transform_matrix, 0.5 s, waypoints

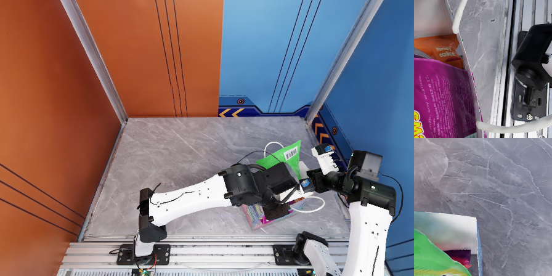R 211 -314 262, 66 19 -73, 28 -96 0, 2. L 89 -176 288, 9 -63 -77, -99 -14 0, 23. Camera -138 51 879, 64 1 -77, 0 -100 -1
right matrix: 0.697 0.280 0.660 0.211 0.202 -0.960 0.194 -0.314 0.688 -0.002 -0.725 0.262; gripper: 0.002
left matrix: 0.106 -0.991 0.085 0.089 -0.766 -0.136 -0.628 -0.176 0.634 0.001 -0.774 0.288; gripper: 0.023

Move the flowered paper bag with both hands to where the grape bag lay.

right matrix: 0.695 0.282 0.661 0.211 0.203 -0.959 0.196 -0.314 0.689 -0.002 -0.725 0.262; gripper: 0.000
left matrix: 0.110 -0.991 0.080 0.091 -0.778 -0.136 -0.614 -0.182 0.619 0.006 -0.786 0.267; gripper: 0.022
